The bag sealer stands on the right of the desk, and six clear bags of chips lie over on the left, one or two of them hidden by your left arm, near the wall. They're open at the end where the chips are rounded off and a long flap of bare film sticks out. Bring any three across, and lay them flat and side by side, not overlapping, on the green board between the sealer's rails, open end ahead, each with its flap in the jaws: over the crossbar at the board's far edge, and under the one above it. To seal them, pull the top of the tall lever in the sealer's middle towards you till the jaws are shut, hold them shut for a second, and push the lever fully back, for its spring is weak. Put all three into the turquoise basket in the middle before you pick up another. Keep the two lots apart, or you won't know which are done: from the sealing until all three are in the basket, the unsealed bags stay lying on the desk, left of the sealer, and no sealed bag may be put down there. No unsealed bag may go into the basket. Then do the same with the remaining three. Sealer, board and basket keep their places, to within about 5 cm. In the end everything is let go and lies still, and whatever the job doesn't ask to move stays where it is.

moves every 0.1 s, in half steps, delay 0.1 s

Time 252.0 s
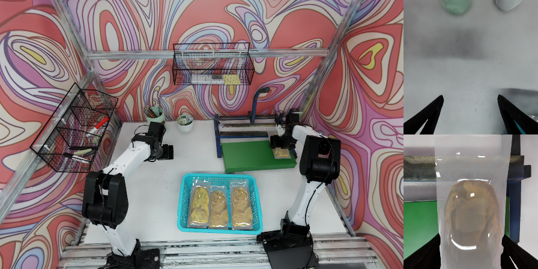C549 R599710407501593536600499501072 L446694382498591542600500506092

R500500500500500500460
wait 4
R499486486
R498472472
R489456449
R483440430
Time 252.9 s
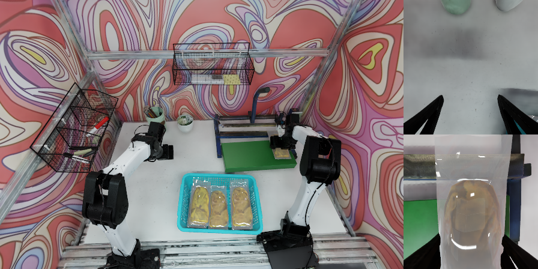C549 R599710405501594535600499501072 L446694382498591542600500506092

R462430439502502500490
R446426456504502499490
R429434472
R416446473502502500490
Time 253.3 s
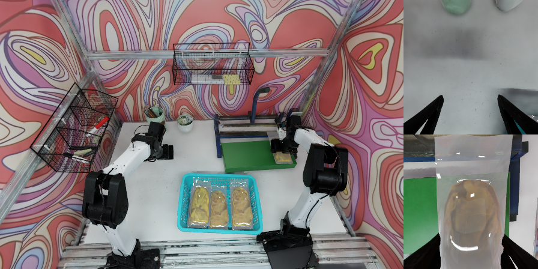C549 R594703395501595532600499499072 L446694382498591542600500506092

R420452470
R426448469502508500490
R432442470502508500490
R434440467504508501490
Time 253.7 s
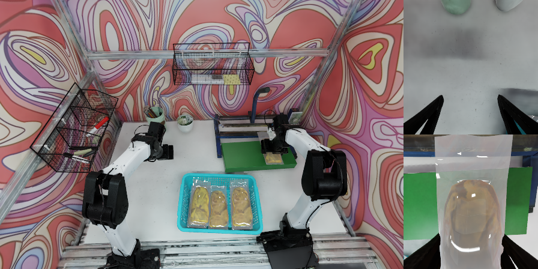C549 R580699390501595530600499501072 L446694382498591542600500506092

R438438466504508501490
R438434468508508500490
R440436468508508500490
R440436468510508500490
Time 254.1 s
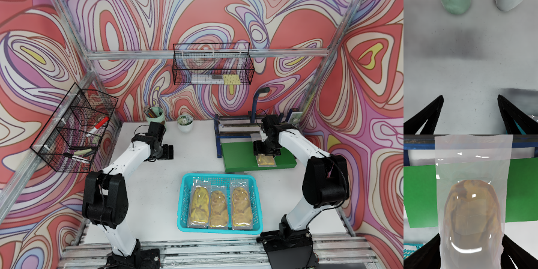C549 R569695384501596528600499500072 L446694382498591542600500506092

R444438467510510500490
R446440469510510500490
R451444470511508502490
R451446470513508501490
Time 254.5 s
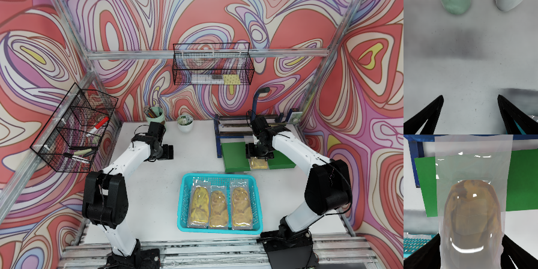C549 R559691377502596527600498499072 L446694382498591542600500506092

R452450469513508501490
R452454467513508501490
R456460465513508501490
R459464464511508502490
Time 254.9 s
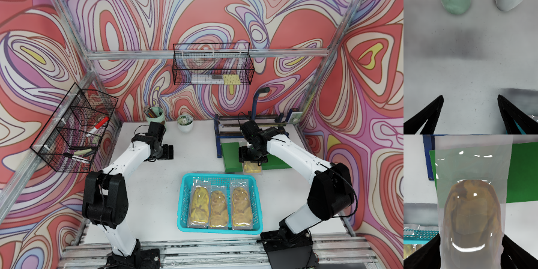C549 R550688371502596528600498498072 L446694382498591542600500506092

R461468461511508502490
R465474461511508502490
R466478458510508500490
R468480458508508500490
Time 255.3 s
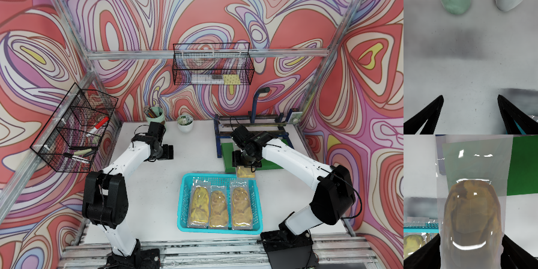C549 R542687364502596529600499498072 L446694382498591542600500506092

R471478459508506500490
R473476459509506502490
R474476456511506502490
R474474456511506502490
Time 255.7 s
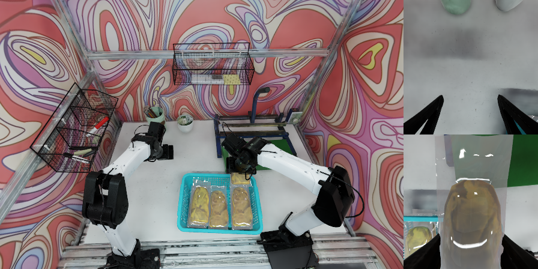C549 R536687357502596529600499498072 L446694382498591542600500506092

R477476458510506500490
R479476460510508500490
R479476460510508500490
R479478460511508502490
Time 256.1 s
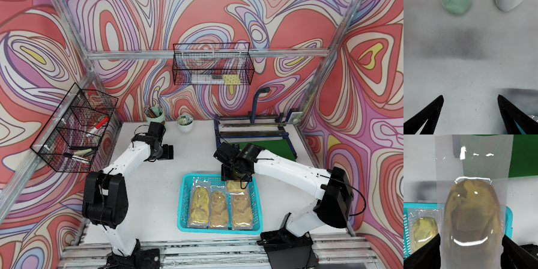C549 R530687349502595531600498498072 L446694382498591542600500506092

R479478460511506502490
R479480460511506502490
R479484460511506502490
R479488460509506502490
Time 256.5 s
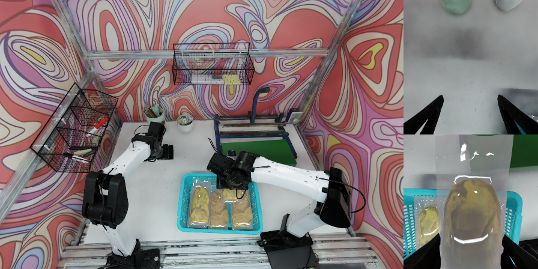C549 R525686340502595532600499498072 L446694382498591542600500506092

R479494460508506500490
R479500460508506498490
R481510459508506498490
R481516461508506498490
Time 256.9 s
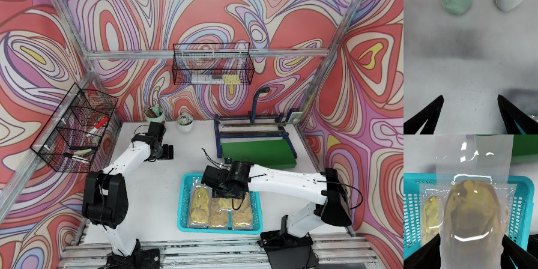C549 R520688332501595532600500498072 L446694382498591542600500506092

R488538472508506498490
R490554484508506500490
R493550497509504502490
R489540504509502504490
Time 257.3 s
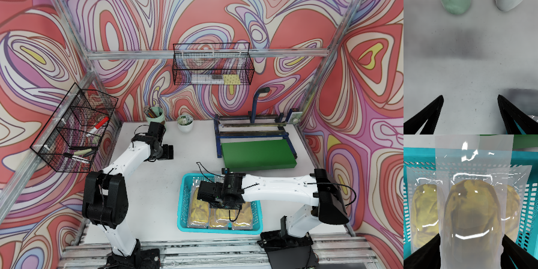C549 R519696326504595532600497497072 L446694382498591542600500506092

R484528510510502506490
R484526512510500506490
R488524511509500504490
R490518510509500504490
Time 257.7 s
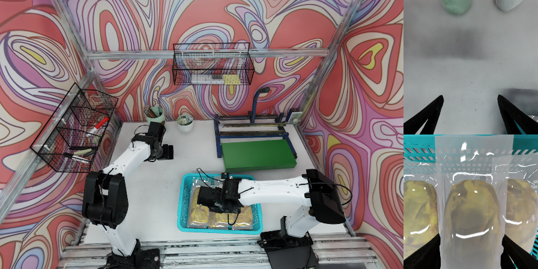C549 R519703326503595532600498495072 L446694382498591542600500506092

R490512510509498502490
R492508510509498502490
R494508510508498500490
R496508509508498500490
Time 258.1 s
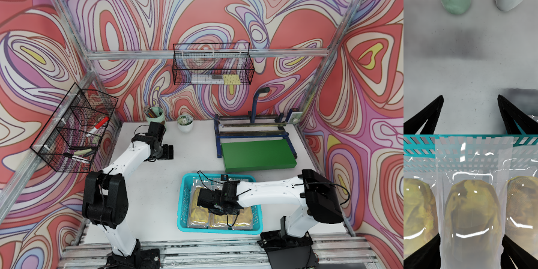C549 R518706326502595532600499495072 L446694382498591542600500506092

R496508509508498500490
R496502509508498500490
R498498509508498498490
R498494509508498498490
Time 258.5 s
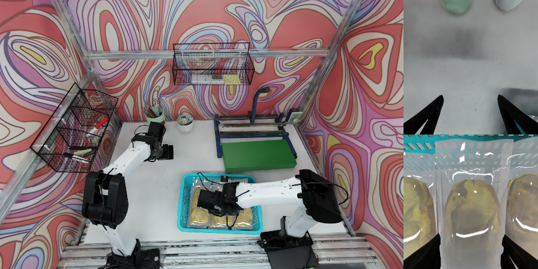C549 R518708326501595532600500495072 L446694382498591542600500506092

R500494508508498498490
R500492508508498498490
R500492508508498498490
R499492506508498498490
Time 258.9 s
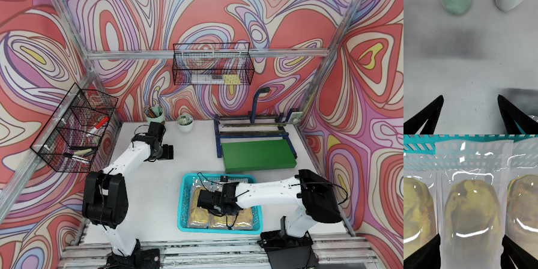C549 R518709326501594533600500495072 L446694382498591542600500506092

R499494504
R498494502
R500496502
hold
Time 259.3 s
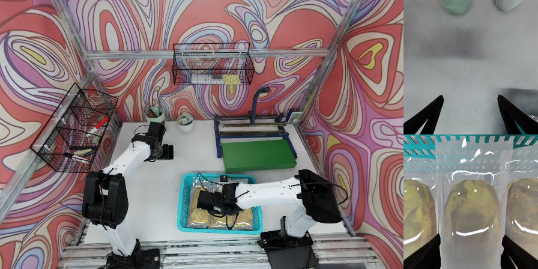C549 R518708327502593536600500496072 L446694382498591542600500506092

hold
hold
R500470498498500500521
R500442498498500500521
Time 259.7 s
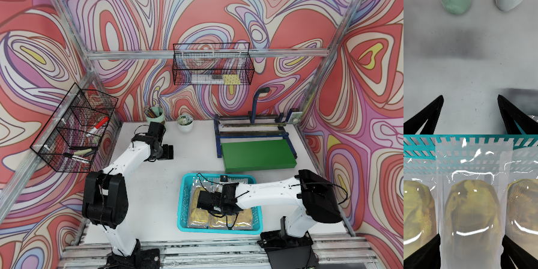C549 R518708327502593536600499496073 L446694382498591542600500506092

R497400497498500502518
R502374491
R511362477
R521364465
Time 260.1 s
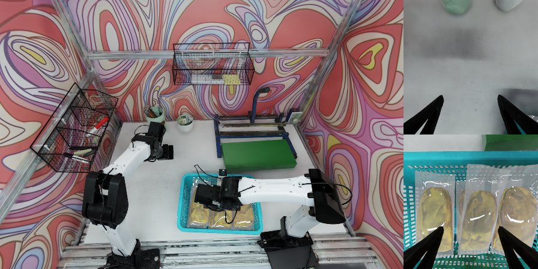C549 R515693327499593537600503496092 L446694382498591542600500506092

R528414469496502491500
R533458483496504489500
R533492493497506488500
R523498495496504493500
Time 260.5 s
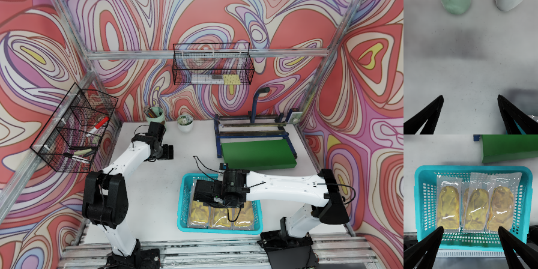C549 R515679323500593537600501497092 L446694382498591542600500506092

R512498497
R506498499
R504498499
hold
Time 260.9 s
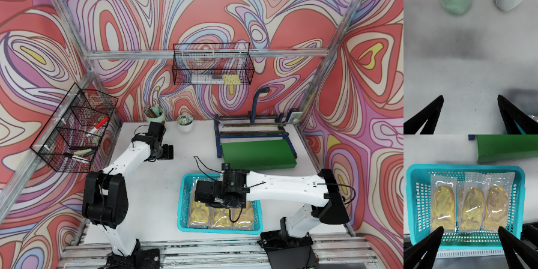C549 R517680323503593536600498496092 L446694382498591542600500506092

hold
hold
hold
hold
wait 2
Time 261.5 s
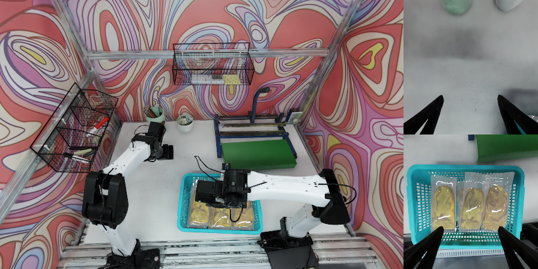C549 R517679323502593536600499496092 L446694382498591542600500506092

hold
hold
hold
hold
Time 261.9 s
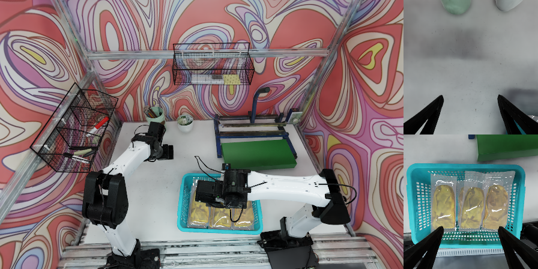C549 R517679323502593535600499496092 L446694382498591542600500506092

hold
hold
hold
hold
